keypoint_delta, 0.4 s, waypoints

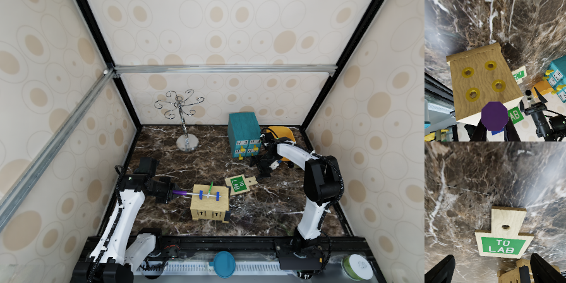R 229 813 477, -35 94 -3, 27 7 -96, 80. L -140 710 316, 55 80 23, 9 -33 94, 17. Camera 883, 0 76 65, 100 -1 0

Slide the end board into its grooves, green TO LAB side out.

R504510498515513487513494477 L500500500499506484502494516
